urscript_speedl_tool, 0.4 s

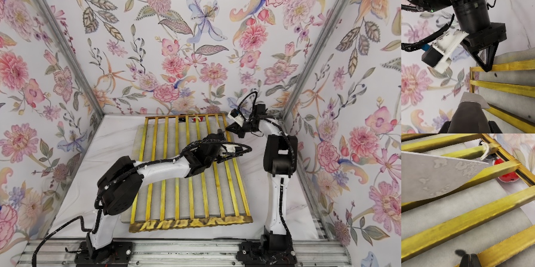R 159 744 683, -81 49 31, 36 0 93, 0. L 100 643 533, 42 32 85, 4 93 -37, 33. Camera 842, 1 75 66, 100 -1 0

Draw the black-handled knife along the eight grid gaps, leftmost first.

speedl(in_tool([0.000, 0.000, 0.000, 0.00, 0.00, 0.00]), a=5) # right
rq_move(255) # right
speedl(in_tool([-0.024, 0.000, 0.030, -0.01, -0.04, 0.00]), a=5) # left
rq_move(255) # left
